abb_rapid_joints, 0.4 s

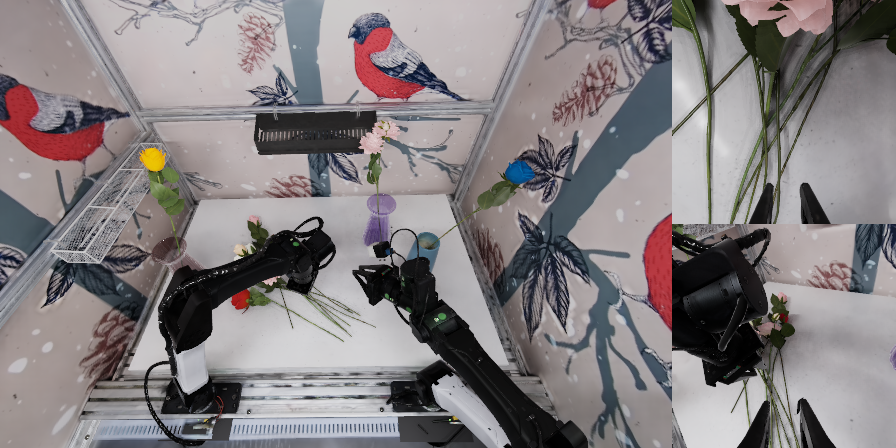R joints 25 45 33 -8 -19 8, 251 -124 229, 65 68 -33, 63 -73 -26, 23. L joints -47 110 90 -62 -10 -116, 290 35 100, 22 3 -98, 92 -34 19, 20. Camera -120 -74 871, 64 1 -77, -1 -100 -2
T_ROB_R: MoveAbsJ [24.7,45.0,32.9,-8.0,-19.4,8.5], vmax, fine, tool0;
T_ROB_R: g_MoveTo 23.2;
T_ROB_L: MoveAbsJ [-46.5,110.3,90.4,-62.0,-9.8,-116.2], vmax, fine, tool0;
T_ROB_L: g_MoveTo 20.4;

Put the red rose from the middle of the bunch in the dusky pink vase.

T_ROB_R: g_MoveTo 24.2;
T_ROB_L: MoveAbsJ [-46.5,112.0,90.0,-65.9,-10.0,-116.3], vmax, fine, tool0;
T_ROB_L: g_MoveTo 19.0;
